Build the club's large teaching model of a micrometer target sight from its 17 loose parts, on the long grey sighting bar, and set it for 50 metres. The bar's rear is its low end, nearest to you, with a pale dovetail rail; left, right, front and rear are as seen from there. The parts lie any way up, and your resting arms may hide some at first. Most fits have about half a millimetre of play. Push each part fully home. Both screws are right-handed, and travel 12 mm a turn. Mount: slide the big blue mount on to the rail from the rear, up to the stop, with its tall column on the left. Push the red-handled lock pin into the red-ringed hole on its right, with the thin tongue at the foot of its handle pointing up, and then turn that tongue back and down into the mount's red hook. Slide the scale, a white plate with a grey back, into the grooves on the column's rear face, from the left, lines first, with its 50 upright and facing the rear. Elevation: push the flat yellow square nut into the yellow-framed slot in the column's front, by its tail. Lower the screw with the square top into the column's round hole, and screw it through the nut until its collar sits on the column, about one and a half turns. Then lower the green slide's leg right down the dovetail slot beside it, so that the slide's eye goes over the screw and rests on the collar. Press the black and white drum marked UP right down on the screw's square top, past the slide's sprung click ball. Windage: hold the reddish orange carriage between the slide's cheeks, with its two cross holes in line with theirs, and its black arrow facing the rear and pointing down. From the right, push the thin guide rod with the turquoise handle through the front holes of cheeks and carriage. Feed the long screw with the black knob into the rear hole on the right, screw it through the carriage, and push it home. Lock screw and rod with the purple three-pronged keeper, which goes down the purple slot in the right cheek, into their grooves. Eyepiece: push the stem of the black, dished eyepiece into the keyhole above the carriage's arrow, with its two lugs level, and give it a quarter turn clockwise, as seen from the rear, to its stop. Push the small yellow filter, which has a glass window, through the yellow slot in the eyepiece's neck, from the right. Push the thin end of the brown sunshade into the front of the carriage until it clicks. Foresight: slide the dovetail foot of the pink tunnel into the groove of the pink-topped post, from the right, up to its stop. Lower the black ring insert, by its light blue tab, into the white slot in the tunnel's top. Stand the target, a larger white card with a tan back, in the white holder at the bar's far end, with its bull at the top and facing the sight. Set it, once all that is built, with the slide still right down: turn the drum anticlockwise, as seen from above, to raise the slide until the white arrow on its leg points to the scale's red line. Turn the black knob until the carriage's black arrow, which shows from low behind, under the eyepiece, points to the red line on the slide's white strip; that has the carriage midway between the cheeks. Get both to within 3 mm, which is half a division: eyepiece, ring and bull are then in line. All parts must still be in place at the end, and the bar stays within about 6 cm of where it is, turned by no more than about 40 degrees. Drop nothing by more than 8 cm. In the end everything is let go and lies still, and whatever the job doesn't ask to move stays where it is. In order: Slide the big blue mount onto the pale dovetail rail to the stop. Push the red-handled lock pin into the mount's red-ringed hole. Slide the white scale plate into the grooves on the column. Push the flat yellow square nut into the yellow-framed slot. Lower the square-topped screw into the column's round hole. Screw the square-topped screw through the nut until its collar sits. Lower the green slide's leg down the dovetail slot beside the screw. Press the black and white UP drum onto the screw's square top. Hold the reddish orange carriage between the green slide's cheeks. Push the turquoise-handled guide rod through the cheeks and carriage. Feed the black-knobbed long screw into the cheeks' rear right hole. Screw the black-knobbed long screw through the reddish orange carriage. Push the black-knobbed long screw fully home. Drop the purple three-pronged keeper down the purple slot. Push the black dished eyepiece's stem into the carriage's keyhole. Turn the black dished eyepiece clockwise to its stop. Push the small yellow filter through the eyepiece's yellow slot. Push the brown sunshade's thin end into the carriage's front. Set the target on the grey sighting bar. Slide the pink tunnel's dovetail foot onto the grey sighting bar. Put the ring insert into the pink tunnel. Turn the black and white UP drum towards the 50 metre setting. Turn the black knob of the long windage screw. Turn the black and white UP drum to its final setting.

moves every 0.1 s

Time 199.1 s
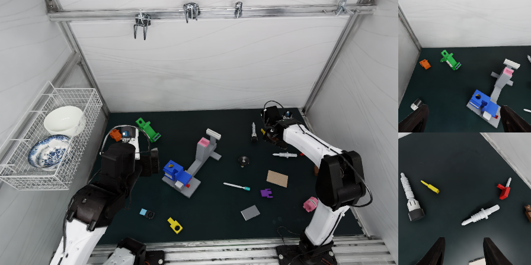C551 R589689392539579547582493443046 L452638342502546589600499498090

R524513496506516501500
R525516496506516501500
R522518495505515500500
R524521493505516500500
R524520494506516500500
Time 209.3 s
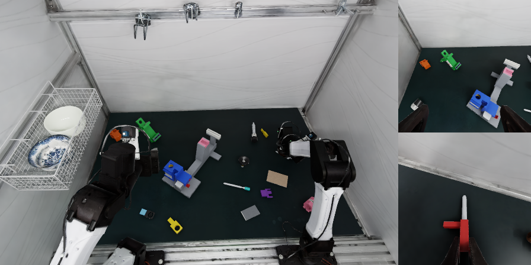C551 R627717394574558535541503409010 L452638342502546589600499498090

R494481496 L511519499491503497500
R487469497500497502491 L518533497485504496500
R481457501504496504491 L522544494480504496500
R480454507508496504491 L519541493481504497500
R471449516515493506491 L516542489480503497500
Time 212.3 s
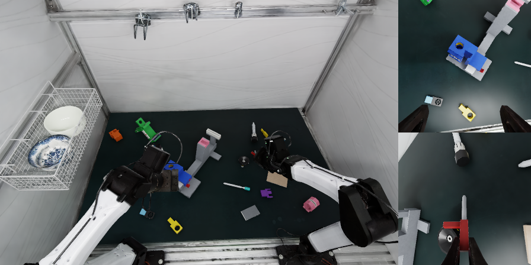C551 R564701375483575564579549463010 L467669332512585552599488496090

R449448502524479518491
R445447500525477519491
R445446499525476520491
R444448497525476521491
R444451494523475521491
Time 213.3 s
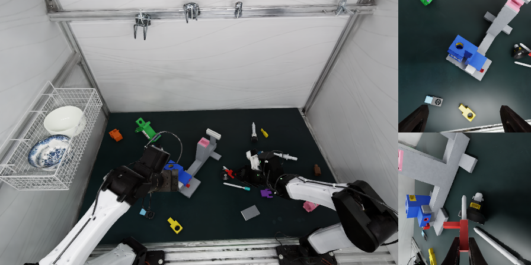C551 R534704355430557542565576506010 L467669332512585552599488496090

R449460487520474523491
R450464484518474523491
R452470482515474523491
R455475480513475522491
R466470490513483519491
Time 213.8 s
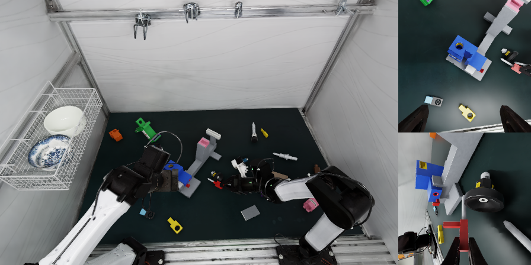C551 R521710345413546518549585519010 L467669332512585552599488496090

R468462496515486520491
R467458501516487521491
R466464502515487520491
R468467503513488518491
R469462507515490518491
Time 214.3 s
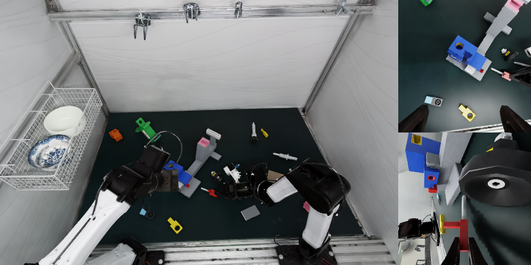C551 R515715339409540505540589520010 L467668332512585552599488496090

R472458510516493518491
R474459511515494516491
R475460512515495515491
R475461513514495515491
R476463513514496514491
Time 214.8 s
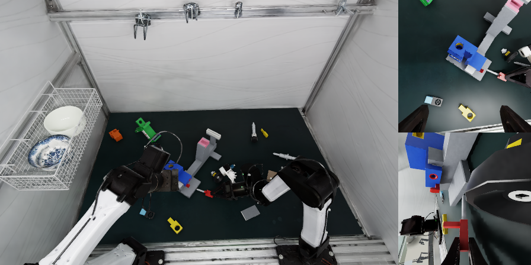C551 R511716339406535499534592521010 L467668332512585552599488496090

R476464513514496514491
R477464514514497513491
R478464514516498513491
R479465515517499512491
R480465516517499511491
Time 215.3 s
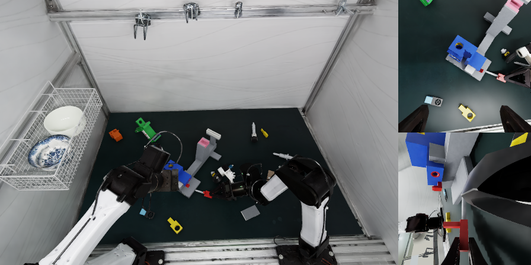C551 R510715338406533496531593519010 L467668332512585552599488496090

R480466516517500511491
R480466516517500511491
R480466517518500511491
R480466516518500511491
R481466517518500511491
R481466516518500511491
R481466517518500510491
R481466517518500510491
R481466517518500510491
R481466517518500510491
R500500500500500500491
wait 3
R502493501
R506487502
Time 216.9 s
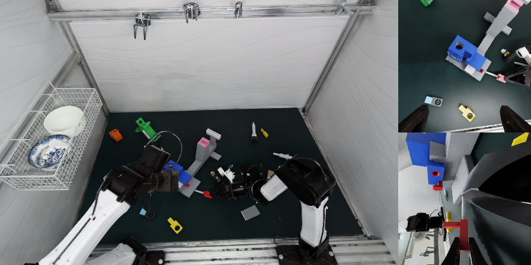C551 R510715338405532495531593519010 L467668332512585552599488496090

R508481502
R509475504
R507471506505501502491
R505467507507501504491
R501468508509500505491
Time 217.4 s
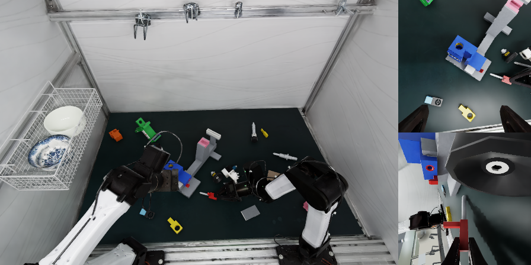C551 R515715336407537492536593510010 L467668332512585552599488496090

R497470510511500506491
R494470511512499507491
R493470512512499508491
R493470512512500508491
R492470513513500508491
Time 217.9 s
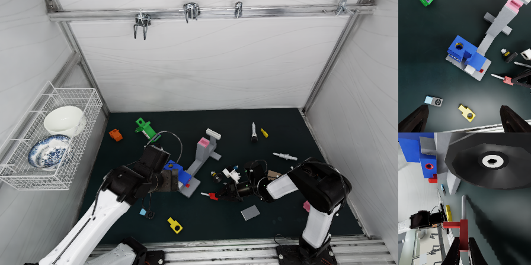C551 R516714336408538492537592509010 L467668332512585552599488496090

R492471513513500508491
R493476512511500507491
R494483510509500506491
R495488508506500504491
R496491506505500503491
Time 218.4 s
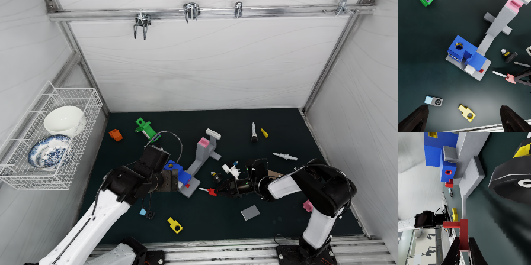C551 R514708338406534495532593517010 L467668332512585552599488496090

R498495504503500502491
R499497502
hold
hold
hold
R496496499502502501491 L499499500
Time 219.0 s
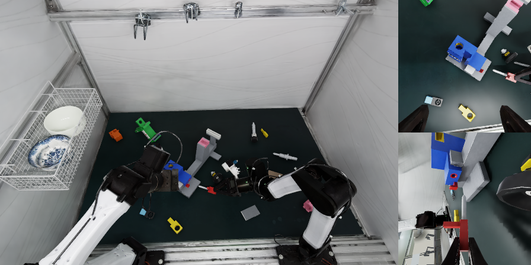C551 R514707339405532496530593519010 L467668332512585552599488496090

R491491499505504503491 L498499501
R488489500507506504491 L498499501
R488490499508508505491
R488497499508509506491
R489503501508510506491
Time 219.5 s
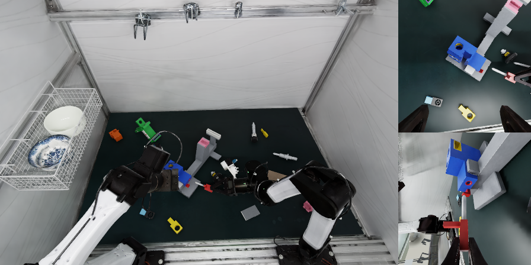C551 R509702339403524504525593528010 L467668333512584552599488496090

R491507502505509504491
R494512503503507502491
R495511503501506501491
R495514502501505501491
R495516500500505500491
